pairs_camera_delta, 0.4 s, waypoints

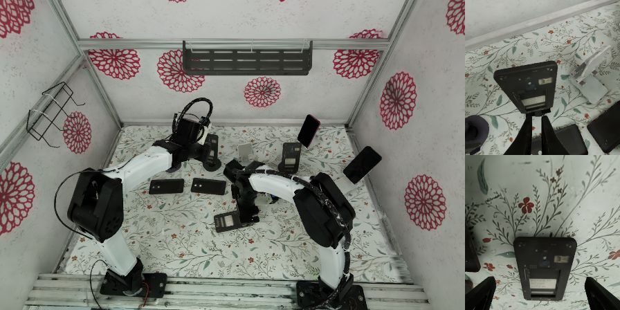R 38 209 889, -9 64 76, 22 76 -61, 92. L -105 -25 928, 29 -7 96, 91 34 -25, 10. Camera 867, -2 -63 -78

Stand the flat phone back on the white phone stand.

R: position x=+3 y=+22 z=+21 rotation rx=-0.2 ry=+0.2 rz=+0.1 grip=+1 | L: position x=+0 y=+0 z=+1 rotation rx=-0.4 ry=+0.1 rz=+0.0 grip=-1
